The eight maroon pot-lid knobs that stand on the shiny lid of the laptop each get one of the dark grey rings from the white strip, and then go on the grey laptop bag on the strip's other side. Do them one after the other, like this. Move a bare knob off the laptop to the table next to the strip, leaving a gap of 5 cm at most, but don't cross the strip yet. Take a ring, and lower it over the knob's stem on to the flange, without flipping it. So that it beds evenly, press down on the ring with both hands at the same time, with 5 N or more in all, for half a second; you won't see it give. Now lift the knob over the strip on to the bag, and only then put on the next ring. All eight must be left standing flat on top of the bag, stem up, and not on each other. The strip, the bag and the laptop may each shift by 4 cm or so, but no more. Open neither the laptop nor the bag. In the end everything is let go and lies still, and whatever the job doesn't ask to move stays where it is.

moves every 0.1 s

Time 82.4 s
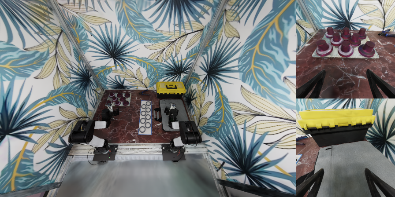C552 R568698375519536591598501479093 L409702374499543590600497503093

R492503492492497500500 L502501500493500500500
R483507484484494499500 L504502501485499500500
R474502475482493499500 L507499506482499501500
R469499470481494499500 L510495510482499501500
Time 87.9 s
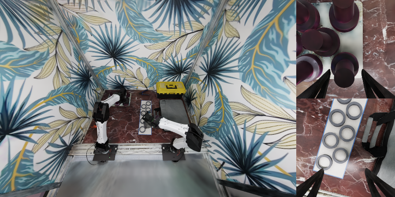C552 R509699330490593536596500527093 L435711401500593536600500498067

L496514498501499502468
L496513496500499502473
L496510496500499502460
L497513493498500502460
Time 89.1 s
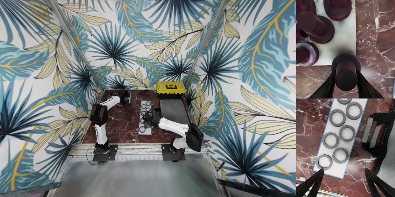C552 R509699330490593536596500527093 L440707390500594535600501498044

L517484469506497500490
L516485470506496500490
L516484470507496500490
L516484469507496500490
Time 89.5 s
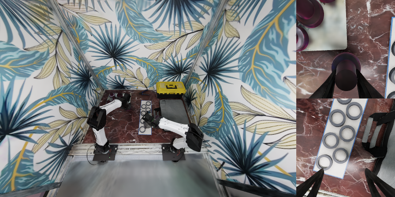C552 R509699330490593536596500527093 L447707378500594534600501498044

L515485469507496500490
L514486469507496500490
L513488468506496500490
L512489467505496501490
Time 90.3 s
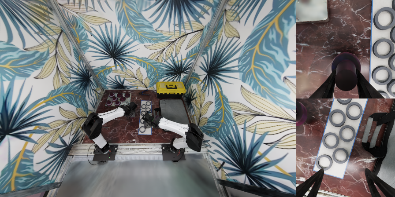C552 R509699330490593536596500527093 L460706355500594535600501497044

L510492466505495501490
L512496470506495500490
L514500472506496498490
L507513481505496500490
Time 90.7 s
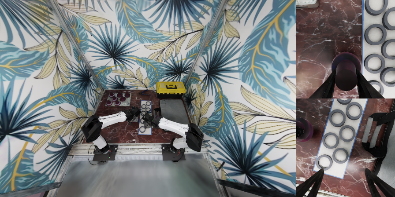C552 R509699330490593536596500527093 L467708344500593536600501496044

L501524489504497501490
L496522498504497502490
L494521501503497503490
L494514502504498502490
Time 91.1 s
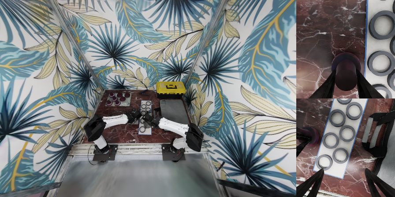C552 R509699330490593536596500527093 L468715342499594535600502498044

L494511501504498502490
L493508500503499502505
L491508499502499503500
L493500500502499503518
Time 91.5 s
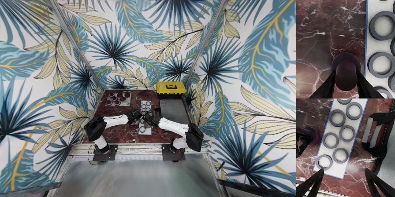C552 R509699330490593536596500527093 L468715342500593537600501499046

L495492502503499502518
L494481501503499502512
L494469500503499501500
L493458500503500500500
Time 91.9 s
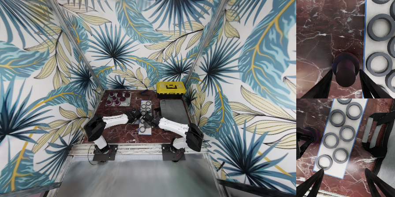C552 R509699330490593536596500527093 L468712343500593537600501499060

L492450498503500499500
L480463492499500492500
L468479486495499487500
L456492481491498483500
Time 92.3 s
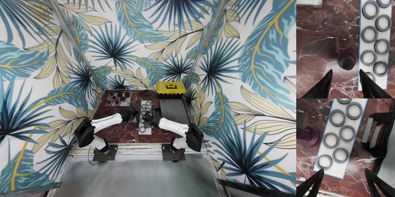C552 R509699330490593536596500527093 L463701341508593536600491501060

L456496481490498481500
L462496479490499480480
L466495477490500479480
L467495477491500478468
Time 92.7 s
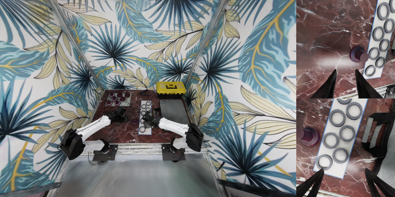C552 R509699330490593536596500527093 L448700337524593529595472512036

L467496477490500478479
L469496484492498480468
L475496490493497482478
L487498491496500486494
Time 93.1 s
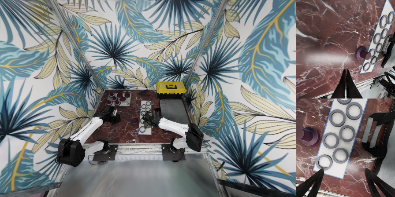C552 R509699330490593536596500527093 L435698336538589525586456525000

L498499490498503491500
L504500489499505495500
L504501490500504497500
L502502492500503498500
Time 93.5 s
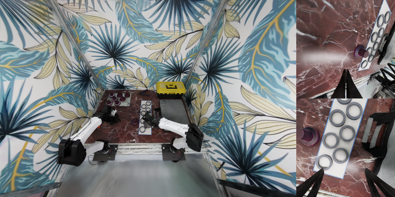C552 R509699330490593536596500527093 L435697335543587524584452524000

L501502493
L500502493
L500501495
R500500500500501500500 L500499497
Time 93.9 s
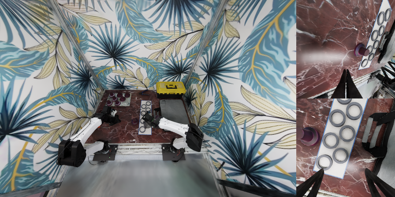C552 R509699330490593536596500527093 L436698334544587523584451523000

R493501500501502501500
R486501499502503501500
R484501499503504502500
R484502497503505502500
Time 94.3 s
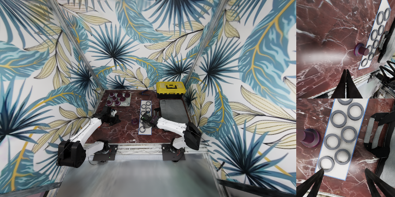C552 R506700330491592538597500525093 L436698334545586523584451522000

R487502497503506502500
R489502497502507501500
R490501496502507501500
R491501496502507501500
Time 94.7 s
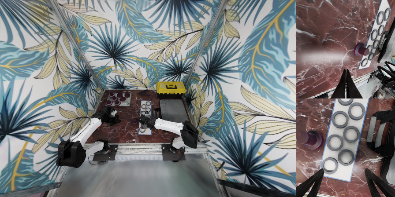C552 R503701329492591540598500519093 L436698334545586523584451522000

R492502495502507501500
R493502496502506501500
R496502497502504500500
R498500498
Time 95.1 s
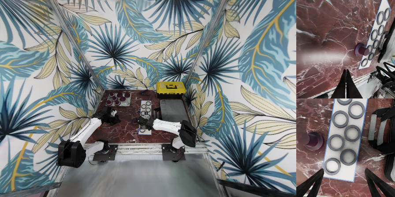C552 R501701328494591541599500514093 L436698333545586523584451522000

hold
R499499498
R498500498
R498500498
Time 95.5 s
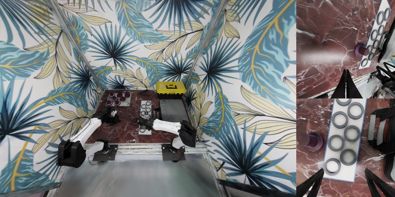C552 R501701328494590542599500514093 L436698333545586523584451522000

hold
hold
hold
R493504494500505499495
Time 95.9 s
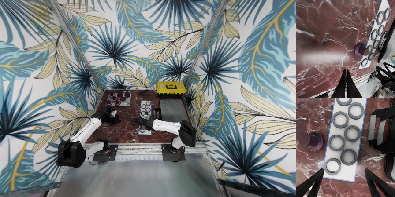C552 R500701328494590543599500513092 L436698333545586523584451522000

R485509489501510499495
R478513486502514499500
R478515487503517500500
R481519492504518502500
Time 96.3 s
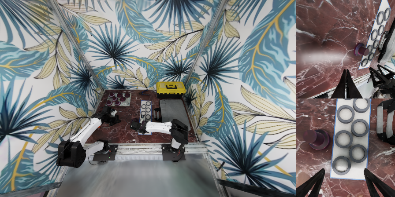C552 R491706323499590545600500504089 L436698333545586523584451522000

R485520496504517503500
R492517499504514503500
R498515501503509502500
R503513501502505501500
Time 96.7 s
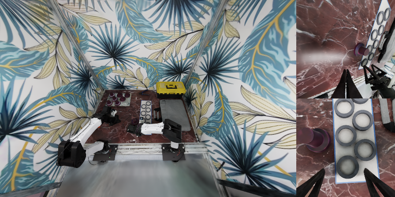C552 R487711322502588547600502492089 L436698333545586523584451522000

R506515500
R510517499500501497500
R512518498499500495500
R512517497499500495500
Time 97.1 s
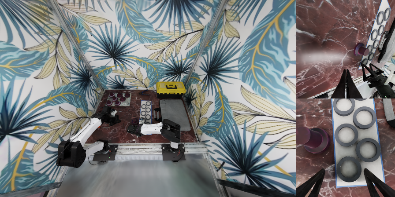C552 R487714322502588548599503490089 L436698333545586523584451522000

R512516497499499496500
R513516498498499496500
R512515498498499496500
R510512498498499496500
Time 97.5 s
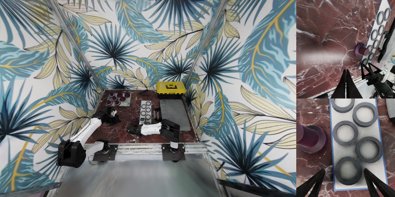C552 R487717322502588548599503490089 L436698333545586523584451522000

R510511498498499495500
R511509498498499495500
R511508498498499495500
R511507498498499496500
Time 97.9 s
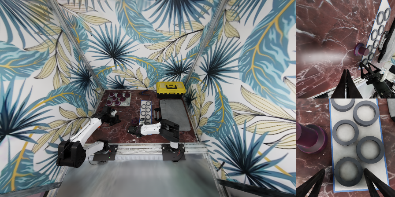C552 R488717322502588547600503490089 L436698333545586523584451522000

R511507498498499496500
R510507498498499496500
R506504498498499497500
R503502499
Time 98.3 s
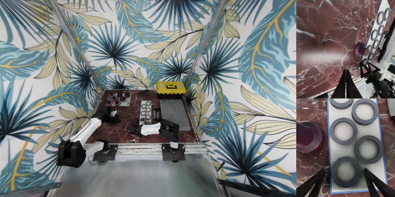C552 R489719322503588547600501492089 L436698333545586523584451522000

R503502499
R503502499
R502501499
R502501499
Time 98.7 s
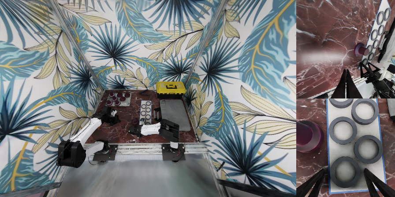C552 R489719321504589546600500492089 L436698333545586523584451522000

hold
hold
hold
R500501500500501500475
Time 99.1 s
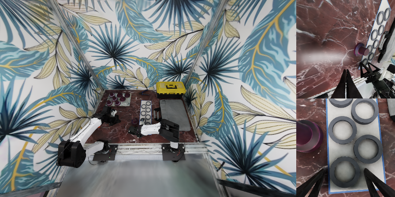C552 R490719321504589546600499492083 L436698333545586523584451522000

R500501500500501500475
R501502500500501500460
R503503499499501499460
R502488499500501500460
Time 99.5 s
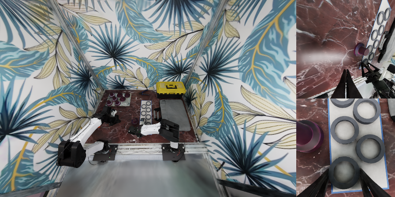C552 R489719321504589546600500493065 L436698333545586523584451522000

R499473500500500502460
R499471500500500502460
R495461503501498503490
R490454507501495504490
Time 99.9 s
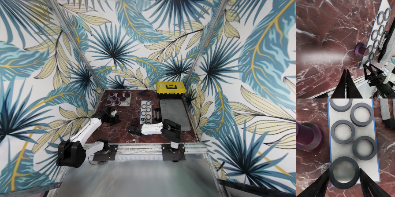C552 R490714321505589545600498493065 L436698333545586523584451522000

R483457513501491503490
R478463518500488501490
R471471523501486502490
R466477526501486502490
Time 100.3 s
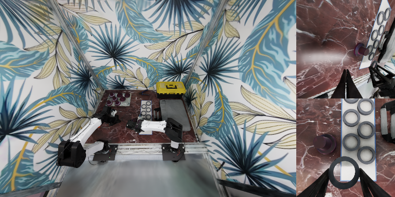C552 R484704327499589545600500502065 L436698333545586523584451522000

R464484528501485502490 L500500501
R462487529502485502490
R463489530502485502490 L500506501499499501500
R462489529502485503490 L501511501497499501500
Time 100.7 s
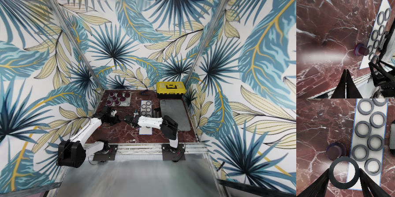C552 R476703336496590544599498513065 L436698333544587523584451523000

R469489522502488504490 L502511501
R471489519503489504490 L504508503
R473488517503490505490 L504503504501500500500
R472488519504491505490 L505502505
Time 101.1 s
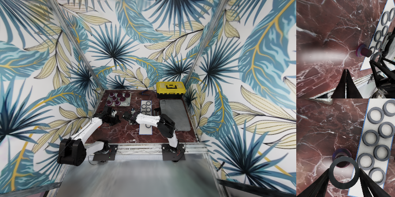C552 R470703341492590543597498523065 L435700334543588522584452525000

R479493514503494505490 L505502504502501500500
R485496509503496504490 L505501504
R488499505502497504490 L505501504502501499500
R490500504502498504490 L505501503
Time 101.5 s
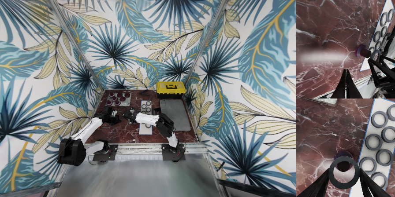C552 R469703343491590543597498526065 L436700334543587523584452525000

R491503503502499503490 L505501503
R493504502502500503490 L505500503
R493504503502500503490 L505500502
R492503503502500503490 L505500501
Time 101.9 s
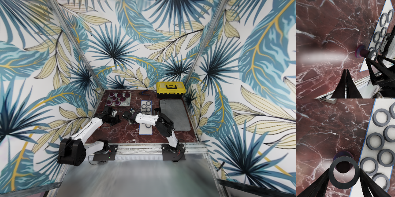C552 R469706342491590542596497526065 L436700335543587523584451525000

R491500504502500503490 L504500501
R491498504502500504490 L504500501
R491496504502500504490 L504500501
R491495504503500504490 L504500502
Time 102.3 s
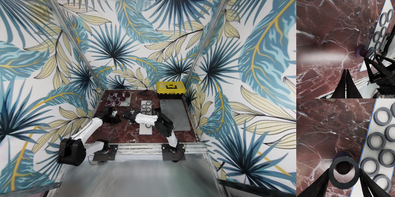C552 R469707342492590542596497526065 L436700335544587523584451524000

R492495503503500504490 L503501501
R492495504502500504490 L502501501
R493495503502500503490
R495496502
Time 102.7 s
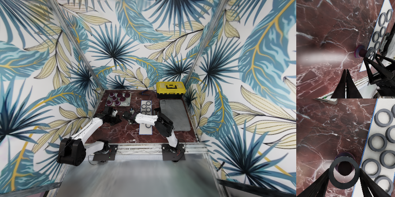C552 R468706343490590543597499526065 L437700335544587524584451524000

R496496501
R497497501
R498497501
R499497501
R499497501
R499497501
R499497502
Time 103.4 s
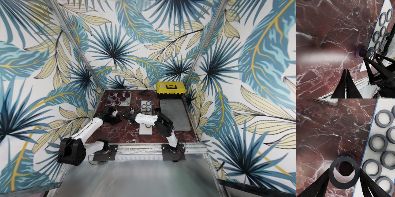C552 R467706343489589544597499526065 L437700335544587523584451524000

R500498501
R500499501
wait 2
R504503500
R507507499499500497490 L501501500
R507511499499500497490 L501502500
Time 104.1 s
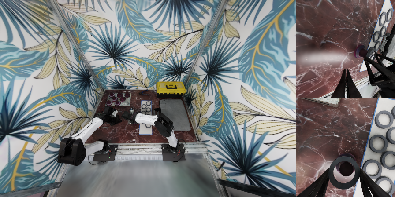C552 R467706343488589544597500526065 L437701335544587523584451524000

R507514497498500496490 L501502500
R506518497498500495490
R506523498498500495490 L501500502
R504526499499500497490 L501501502
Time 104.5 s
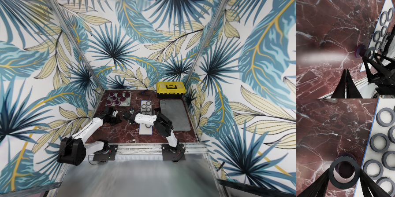C552 R467709343490590543597498526065 L437701335544587523584451524000

R501526500500499500490 L501501502
R502525500
R502525499 L501501501
R503522499500499500504
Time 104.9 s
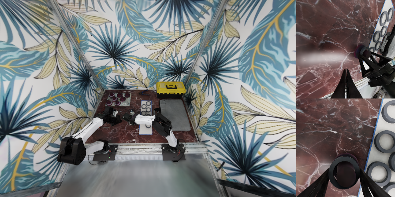C552 R467714343489589544597499526065 L438702335544587523584451524000

R504520498 L500501501
R505513498499499498514 L500501502
R506508498498499497510 L500501502
R505491498499499498512
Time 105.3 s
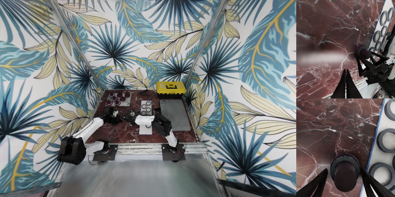C552 R467716343489589544597499526077 L438702335544587523584451524000

R503476498500499499505 L500501501
R501467499
R498458498500499503500 L501502500
R498453497500499504500
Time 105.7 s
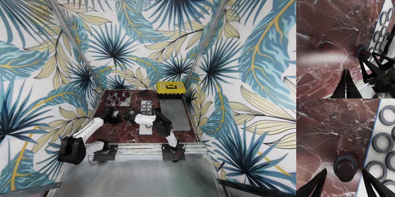C552 R466709344489589544597499526080 L438702335545586523584451523000

R501463495494497509482
R503474495489495513482 L500501501
R508485494485493517463 L500501502
R513493497484492518472 L499501502
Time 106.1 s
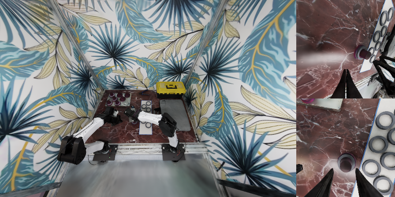C552 R468701345478590537596512527043 L439703335545586523584450524000

R513498496483492520460 L505502505501499501500
R510498495484491521473 L510503508
R507498495485490523478 L521501514504498501500
R505498494486490523491 L528499520505497500500
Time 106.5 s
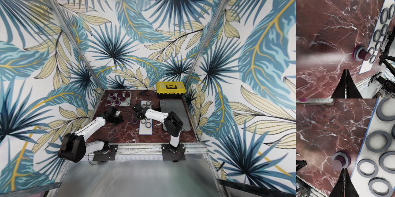C552 R476703347464590522592531525000 L444704336545587522584451522000

R501508493485491522500 L533499522505497499500
R499518492484492520500 L534500525505496499500
R493521489489494514500 L533500525505496499500
R489522488493496508500 L531500524506496499500
